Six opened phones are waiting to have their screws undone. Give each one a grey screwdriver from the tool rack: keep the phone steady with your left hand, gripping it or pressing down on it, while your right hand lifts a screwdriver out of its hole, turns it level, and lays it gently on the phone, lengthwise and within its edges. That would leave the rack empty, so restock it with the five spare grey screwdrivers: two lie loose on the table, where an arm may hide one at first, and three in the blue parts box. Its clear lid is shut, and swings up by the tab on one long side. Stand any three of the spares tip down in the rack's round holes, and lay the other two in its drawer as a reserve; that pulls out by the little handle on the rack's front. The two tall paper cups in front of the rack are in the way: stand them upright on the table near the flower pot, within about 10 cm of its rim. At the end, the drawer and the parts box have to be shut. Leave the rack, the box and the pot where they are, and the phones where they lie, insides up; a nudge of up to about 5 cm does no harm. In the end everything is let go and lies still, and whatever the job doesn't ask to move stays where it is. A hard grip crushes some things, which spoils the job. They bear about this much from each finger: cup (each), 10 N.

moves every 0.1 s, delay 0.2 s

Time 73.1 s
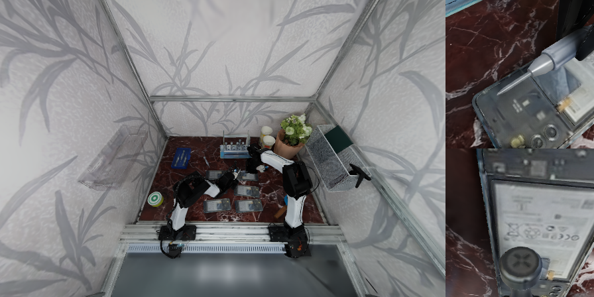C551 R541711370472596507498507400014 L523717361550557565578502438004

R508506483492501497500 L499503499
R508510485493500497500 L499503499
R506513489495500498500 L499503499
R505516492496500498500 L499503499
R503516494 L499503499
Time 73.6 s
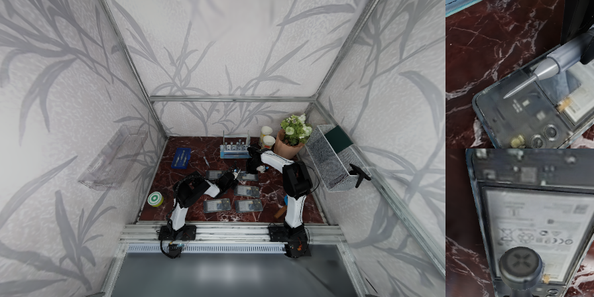C551 R542713367473596504497503400014 L523717361550557565578502438004

R502513497 L499503499
R501511497 L499503499
R501507498 L499503499
R501504499 L499503499
R500502499 L499503499
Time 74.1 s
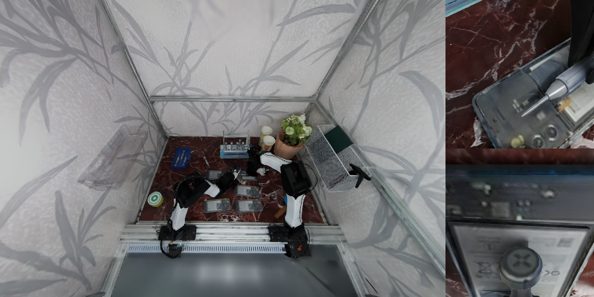C551 R542717366474596502497502400014 L523717361550557565578502438004

R501502499 L499503499
R501502498 L498503499
R501502498 L499503499
R501502498 L499503499
R501502498 L499503499
R501501499 L499503499
L499503499
R500501499499500500514 L499503499
R500501499499500500512 L499503499
R500501499499500500508 L499503499
L499503499
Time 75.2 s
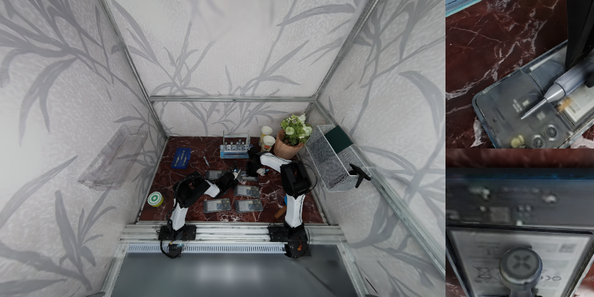C551 R542718366474597502497501400025 L523717361550557565578502438004

L499503499
L499503499
R499482503502500501500 L499503499
R498465505504500501500 L499503499
R499455507505499501500 L499503499
R499448509507498501500 L499503499
R501450513513493496500 L501488501500500501500
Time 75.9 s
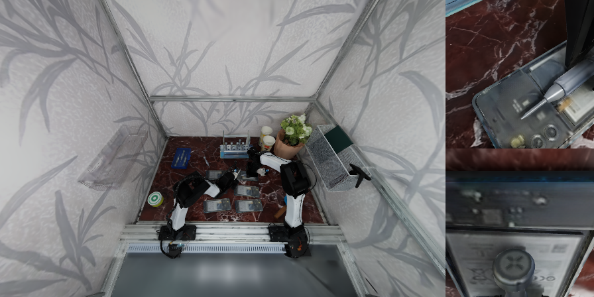C551 R542713367474597502497501400025 L523717361550557565578502438004

R503455516519488491500 L502473503501500500500
R504465521527479482500 L502459502502501501500
R503470524533473476500 L502447502504502501500
R500470529537470474500 L505442500512508506500
R500470532540471474500 L508438498519514510500
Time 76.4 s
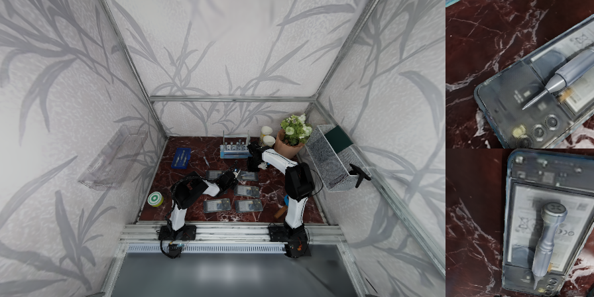C551 R543704371484597516514518403025 L520717359546564561578505437004

R501468537541472475500 L507449490525521518500
R499464539542472475500 L503460484528525525500
R496460541544471476500 L501466482530526528500
R493456542545471476500 L499470482530526529500
R492452541545471477500 L501468484530526527500
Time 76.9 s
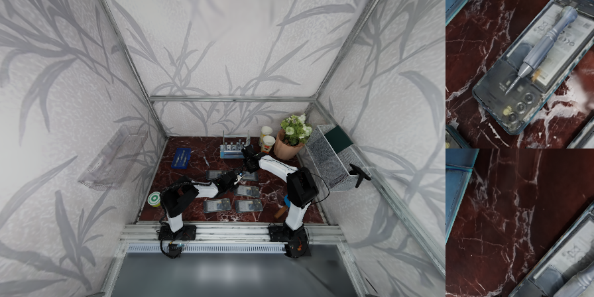C551 R543701378500586552561541432025 L520710349543568559546540421004

R490448542546472478500 L502465486531525526500
R489448539547472478500 L503464486531525525500
R487448537547471478500 L504464485531525525500
R486450535547471478500 L505468487528523522500
R486449535547471479500 L506473489526521519500
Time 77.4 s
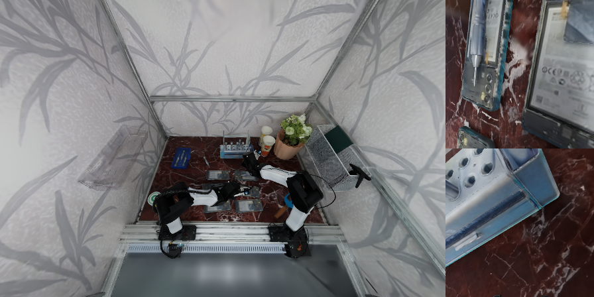C551 R542699386494560580591536479025 L519709337537569562492569428004

R486452533545471480505 L506484494521516513500
R488457529543471480505 L507493497517511507500
R489460523539474483500 L508495502512505500500
R489460519536476486500 L511496506509501495500
R490464514529482491500 L513488509507499491500
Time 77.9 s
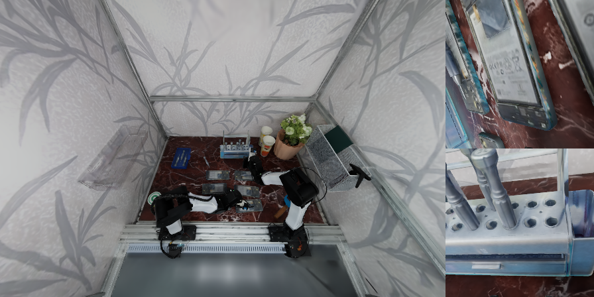C551 R541697395478534591597514518030 L517714331533570564460572443004

R493469510522487495500 L515480510507499488500
R493472506516492499500 L517475510507498487500
R494474503513495501500 L516474510507498488500
R494477502511497502500 L515475510506498488500
R496479502510498502500 L516475509506498488500
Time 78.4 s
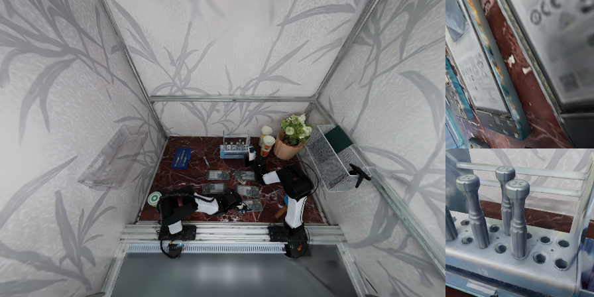C551 R540694399467521592594501533030 L516717331532570564458571444004

R496481502508498502500 L515476508506499489500
R497482502508498502500 L513479507505499490500
R497483502507499502500 L510482505503499492500
R498486502506500502500 L508486504502500494500
R499490501504500501500 L505491502501500496500
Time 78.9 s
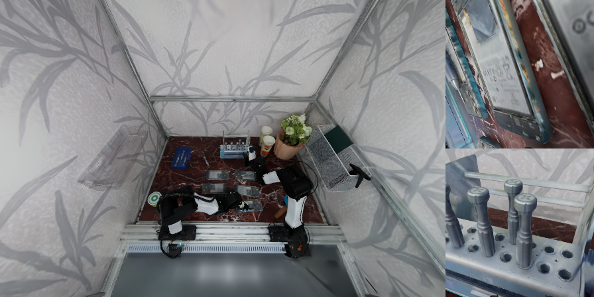C551 R539690399465516592594500535030 L519713333536564568464577447004

R499494501 L503496501
R500498500
hold
hold
hold
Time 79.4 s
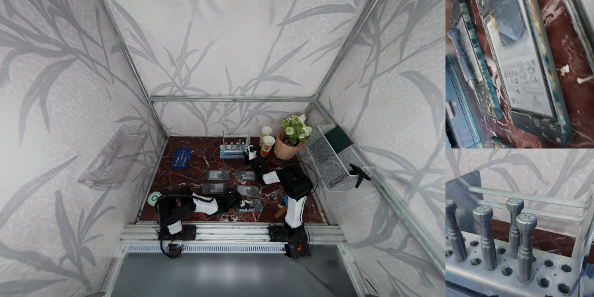C551 R539688399465513593594500535030 L520711333538562568466578448004

hold
R498504506 L501504501
R496507513 L503508501500500499500
R493511523 L503513500
R492512529 L501519500
R493508527 L498524499
R495505523 L496526498
R495502519 L494526497498500503500
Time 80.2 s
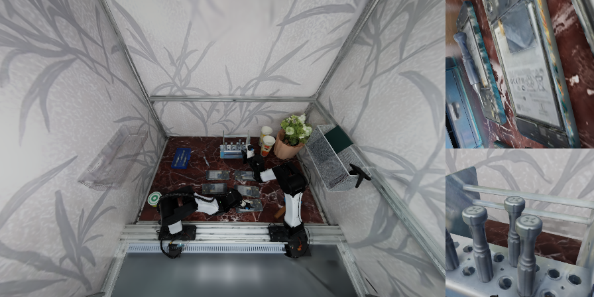C551 R536692408465512593594500535030 L522712334540560569469580449004

R495502518 L491528496498500504500
R497505512 L491524496498500504500
R499508507497500499500 L491520496498500504500
R501509503496500499500 L492517497498500504500
R501508503497500499500 L492516497498500504500
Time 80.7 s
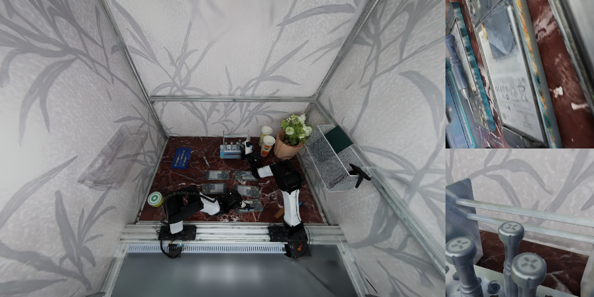C551 R535690412465510593594500535030 L522716334540560569469580449004

R501507503 L492516496498500504500
R501506503 L492517496498500505500
R501505502498500499495 L492515496498500504500
R500504501498500500495 L494510498499500503500
R500501501499500500490 L495507498
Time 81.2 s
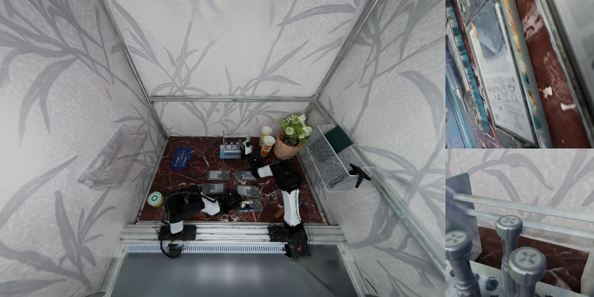C551 R535692413465512593594500535028 L521718334539561569468579448004

R500500500500500500490 L495507498499500503500
R500499500500500500490 L495507498498500503500
R500500500500500500491 L495507498498500503500
R500500500500500500493 L496507498499500503500
R500500500500500500494 L496507497499500503500
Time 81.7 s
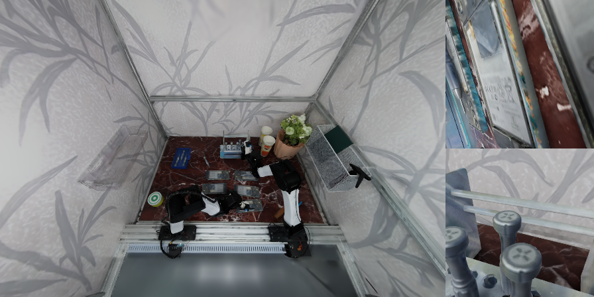C551 R535692413465513593594500535014 L521718334540560569469580448004

R500500500500500500495 L496507498499500503500
R500500500500500500495 L495507498498500503500
R500500500500500500505 L495507498498500503500
L495507497498501503500
L496506497498501503500
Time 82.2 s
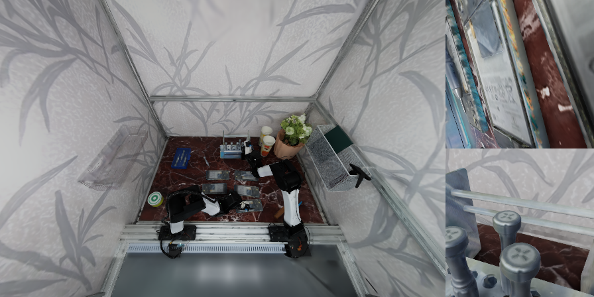C551 R535692413465513593594500535014 L521718334540560569469580448004

L496506497499501503500
L496505498
L496505498
L496505499
L496505498
R500486500 L496505498499500503500
R500472499 L496505498499500503500
R500455499 L496505499499500503500
R501439498 L496505499499500503500
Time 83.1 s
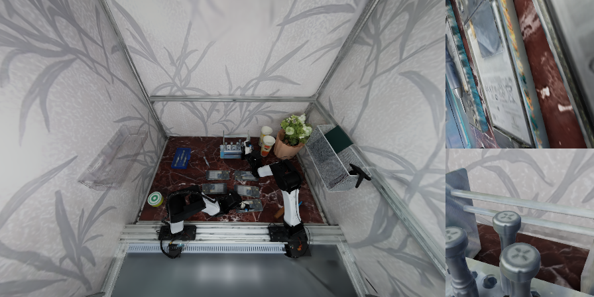C551 R535692413465514593594500535014 L521718334540560569469580448004

R502427494504500502500 L496505499499500503500
R504427488505500502500 L496505498499500503500
R505455474500498496500 L496505498499500503500
R506482463494496491500 L496505499499500503500
R498517457484490479500 L496505499499500503500
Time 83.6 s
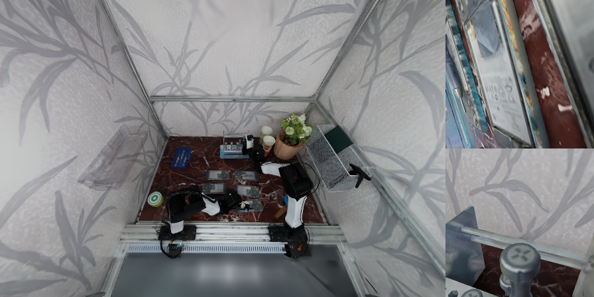C551 R536672411465513593594499535014 L521718334540560569469580448004

R489542456475486470500 L496505499499500503500
R481559458469482464500 L496505498499500503500
R476566457465480461500 L496505498499500503500
R480555453467478462500 L496505498499500503500
R488552449467477462500 L496505498499500503500
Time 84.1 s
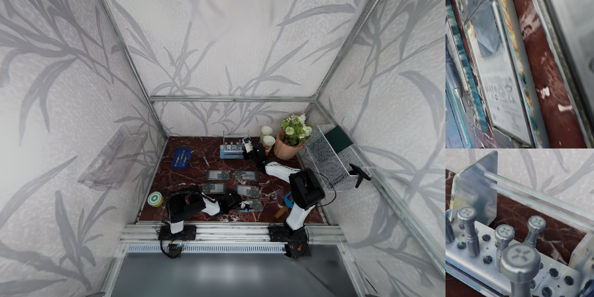C551 R533683398462549579584483551014 L521718334540560569469580448004

R499550437466476462500 L496505498499500503500
R506544430465475462500 L496505498499500503500
R515535420466474464500 L496505498499500503500
R521529414466473465500 L497505498499500503500
R529520408467472466500 L497505498499501503500
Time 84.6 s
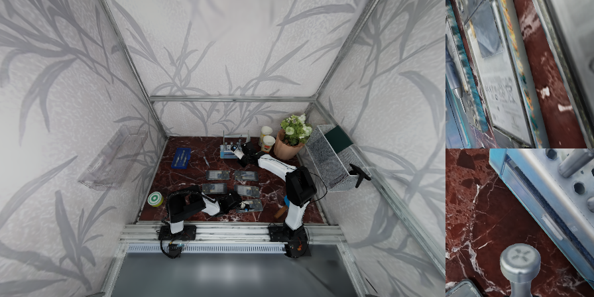C551 R528697378475588539552478582014 L521718334540560569469580448004

R533512406469472468500 L496505498499500503500
R533511412471474471500 L496505498499500503500
R532511418473477473500 L496505498499500503500
R526516436479482478500 L497505498499500503500
R522523450484486483500 L496505498499501503500
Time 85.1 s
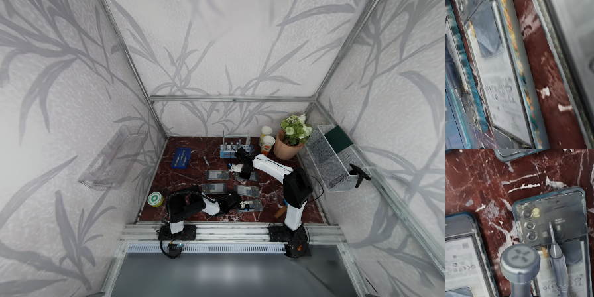C551 R533702352497600506522495598014 L521718334540560569469580448004

R520528464488491486500 L496505498499500503500
R518530474490495489500 L496505498499500503500
R513519483494497492500 L496505498499500503500
R510510488496497495500 L497505498499501503500
R508503490497498496500 L496505498499500503500
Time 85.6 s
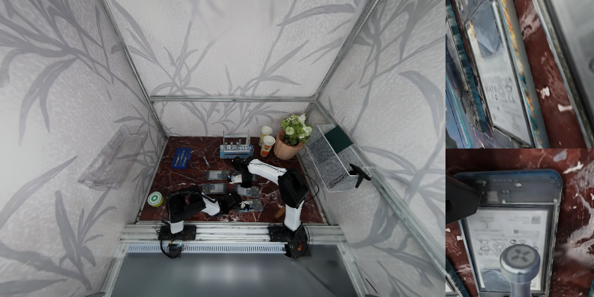C551 R537711341510599493512506599014 L521718334540560569469580448004

R508502489497498496500 L496505498499500503500
R509502489497498496500 L496505499499500503500
R508502489497498496500 L497505498499501503500
R507506491498498497500 L497505498499501503500
R504508494 L496505498499500503500
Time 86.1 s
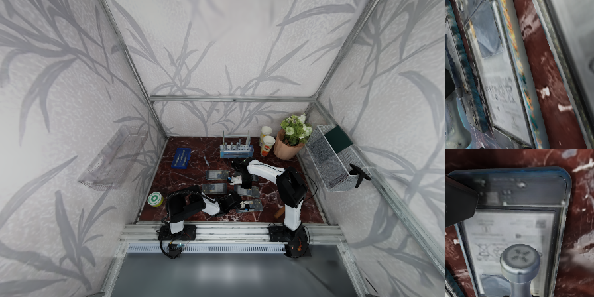C551 R538713340511599492511506599014 L521718334540560569469580448004

R503511496 L496505499499500503500
R500512500 L496505499499500503500
R500512500 L496505498499500503500
R501512499 L496505498499500503500
R501509499 L496505499499500503500
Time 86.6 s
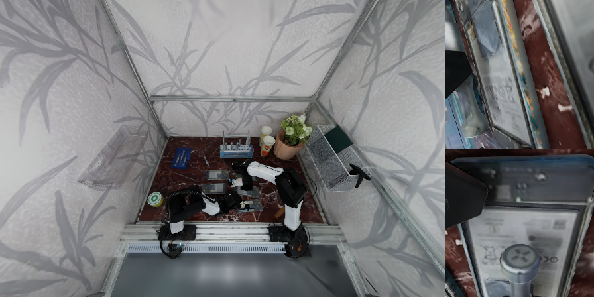C551 R539716339512599492510507599014 L521718334540560569469580448004

R500506499 L496505498499500503500
R500504500 L496505498499500503500
R500503499 L496505498499500503500
R501503499 L496505498499500503500
R501503498 L497505498499501503500
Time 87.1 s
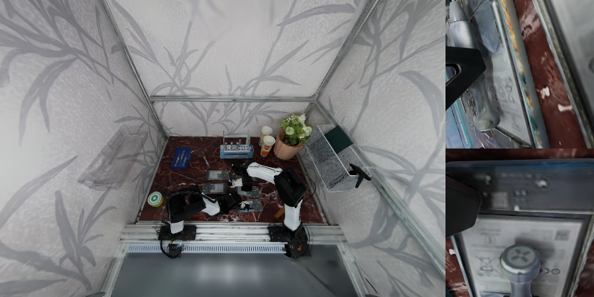C551 R539717339512599492510507599014 L521718334540560569469580448004

R501502498 L497505498499501503500
R501501499 L496505498499500503500
L496505498499500503500
L496505499499500503500
R500500500499500499514 L496505498499500503500
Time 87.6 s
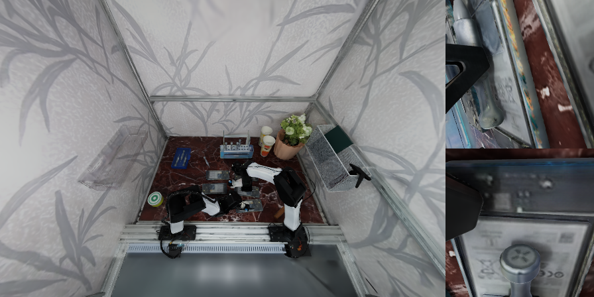C551 R539718338512599492510507599014 L521718334540560569469580448004

R500500500499500499512 L496505498499500503500
R500500500499500500508 L496505498499500503500
R500498501 L496505498499500503500
R500498501 L497505498499501503500
R500498501 L497505498499501503500
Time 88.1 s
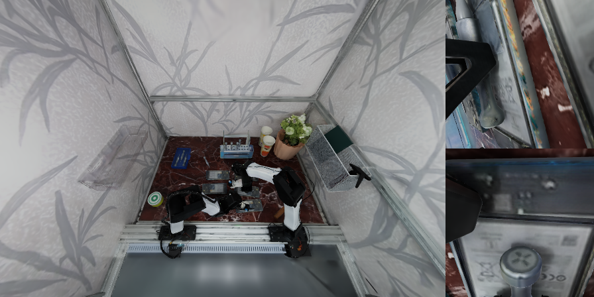C551 R539718338513599491510508599025 L521718334540560569469580448004

R498482503502500501500 L496505498499500503500
R496467505503500502500 L496505498499500503500
R495457507504502504500 L496505499499500503500
R495452506505503505500 L496505498499500503500
R494455518511511511500 L500491500499500501500
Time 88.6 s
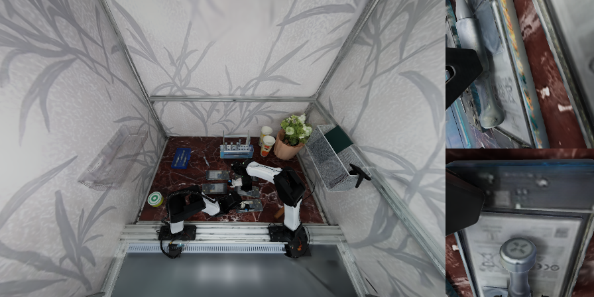C551 R538713340512599492509507599025 L521718334540560569469580448004

R491461530516519517500 L503478501500500500500
R489468544522527524500 L502467500499500500500
R485472556526533529500 L502456499498499497500
R483473561528534533500 L507452497493496489500
R480471564530535535500 L515447497488492481500
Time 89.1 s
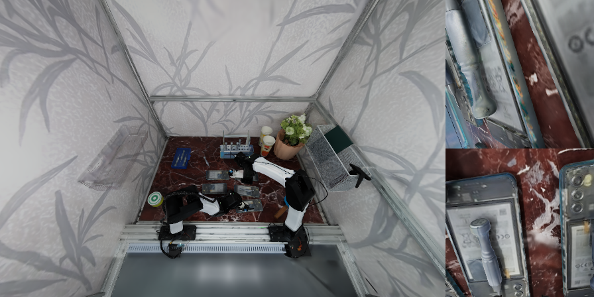C551 R537701350497599509529492595025 L517717332534567566462574445004

R479466568532535537500 L521449492478485472500
R478460571534535538500 L522453487470481466500
R480463573534536537500 L522457485465478463500
R482466574534536536500 L521459485463477463500
R486464572534536536500 L520464484462477463500
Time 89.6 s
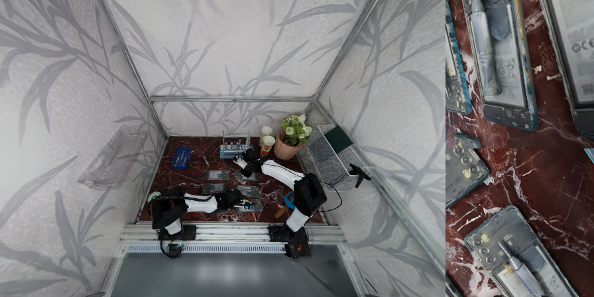C551 R533698369476587544568482571025 L518710326537578550485558420004

R488463572534536536500 L520466482461477463500
R490464566532533533505 L521469486466479465500
R492463560531531531505 L522473489471482467500
R494470544525523524500 L521482495479487473500
R496476531519516518500 L522486501487490476500
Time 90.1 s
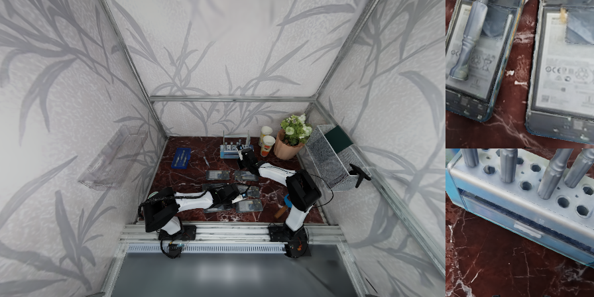C551 R530694392479559578594491532030 L516712317548585521526508404004

R495476520514509513500 L523486507496494481500
R495476514512506510500 L522489510501498485500
R496476511510504509500 L523483513505499486500
R495477509509504508500 L524476515507500486500
R496479509509503507500 L524472516508500485500
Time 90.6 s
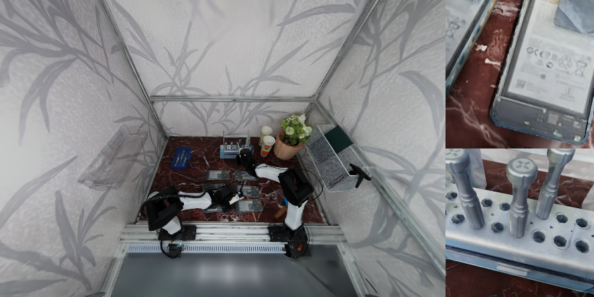C551 R530694396482552584597495523030 L515718314550586513534494406004

R495479509509503507500 L524471516508500486500
R496481508508502507500 L523472515508500486500
R497485506506501505500 L522472515508500487500
R498489504504501504500 L520474514507500488500
R499493502503500502500 L517476512506500490500
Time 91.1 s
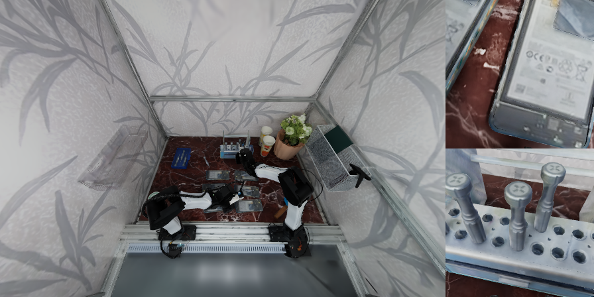C551 R529690398482546587598499521030 L517717315553583514533494406004

R499496501 L514479510505500492500
R500498500 L511483507504500494500
L508490504503500496500
L503496501
hold
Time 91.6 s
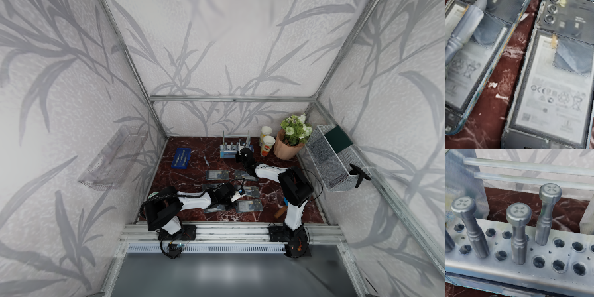C551 R528688399482543588598501520030 L521711318561577518533496406004

L499502499
L499502499
L499502499
L499502499
hold
L498501500
L498501500
L498501500
L499501500
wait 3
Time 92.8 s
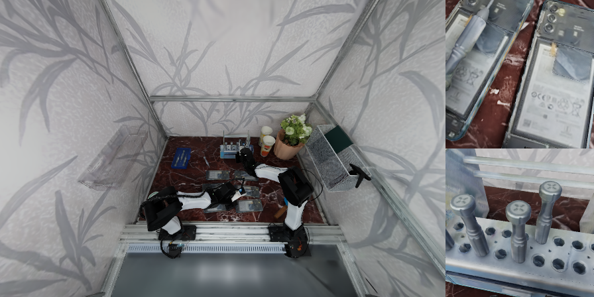C551 R528689399482543588598500520030 L522711318561577519533496406004

R497503506 L500505500
R495506513 L501509501500500499500
R492510523 L501514500
R488513531 L500520500
R491513530 L498524498
R495510527 L498523498
R497505523 L498520498499500502500
R496502522 L497520498
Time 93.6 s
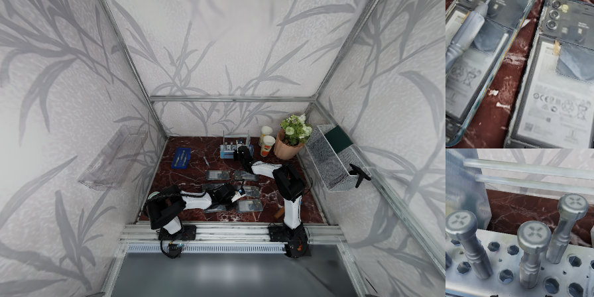C551 R525692407481543588598500521030 L522714318562576519533496406004

R497503516 L497517498
R498506510 L496514498
R500508506 L497511498
R500508506 L497510498
R500508506 L496511498
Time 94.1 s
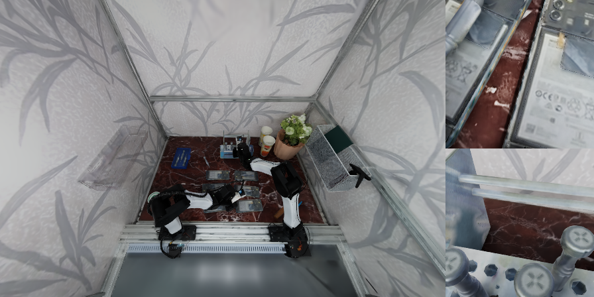C551 R524690411480543588598501521030 L522716318562576519533496406004

R500507506 L496511498
R500507505499501499495 L496510498
R500503503499501500495 L498506498
R500500502500500500490 L496506498
R500498501500500500490 L496506498498500503500
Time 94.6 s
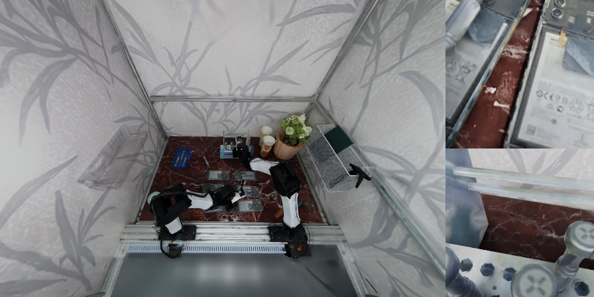C551 R524693412481544588598500521026 L522718318562576519533497406004

R500499500500500500490 L496506498498500503500
R499499500500500500492 L496506497498500503500
R499499499500500500493 L496506497498500503500
R498499499501500501493 L496506497498500503500
R498499499501500501495 L496506498498500503500
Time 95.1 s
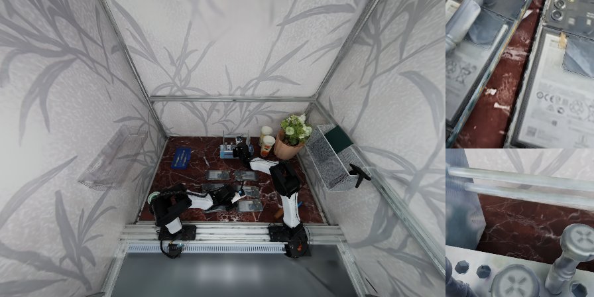C551 R525693413482544588598500521014 L522718318563576519533497406004

R499499499500500500495 L496506498498500503500
R500499500500500500505 L496506498498500503500
L496506498498500503500
L496506498498500503500
L496506497498500503500
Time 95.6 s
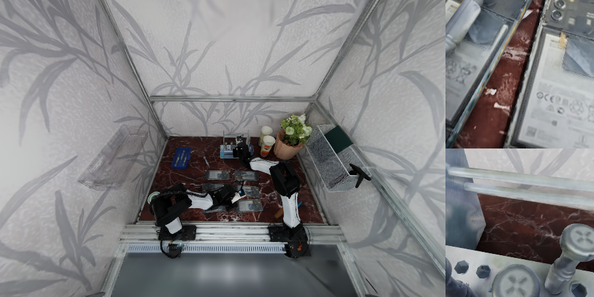C551 R525693413482544588598500521014 L522718318563576519533497406004

L496506497498500503500
L496506497498500503500
L496506498498500503500
L496506498498500503500
R500484499 L496506498498500503500
R501469498 L496506497498500503500
R502452497 L496506497498500503500
R503436497 L496506498498500503500
R503427493504501503500 L496506498498500503500
R504430489504501504500 L496506498498500503500
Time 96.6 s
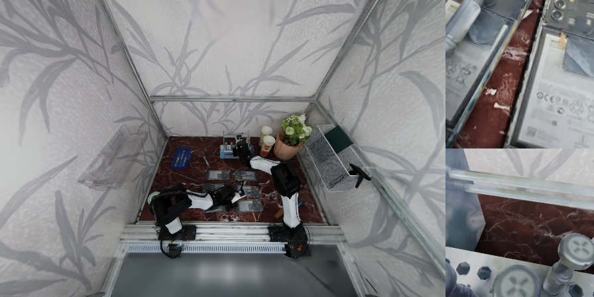C551 R524683413482546587598499521014 L522718318563576519533497406004

R512456471499504505500 L496506497498500503500
R518478457493507507500 L496506497498500503500
R532504441482515513500 L496506497498500503500
R543522434472522518500 L496506498498500503500
R553531433466528521500 L496506498498500503500
